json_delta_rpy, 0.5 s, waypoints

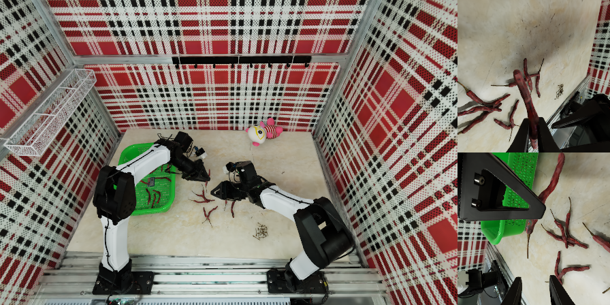R 293 -19 124, 20 81 -55, 27 -59 -77, 27. L 365 26 118, -13 -68 -72, -15 -70 70, 8. Camera -127 -70 878, 64 0 -77, 0 -100 0

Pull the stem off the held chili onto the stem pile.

{"right": {"position": {"x": 18.3, "y": 30.6, "z": -6.0}, "rotation": {"roll": 0.2, "pitch": 0.9, "yaw": 1.6}}, "left": {"rotation": {"roll": 0.0, "pitch": 0.1, "yaw": 0.1}, "grip": 0.04}}
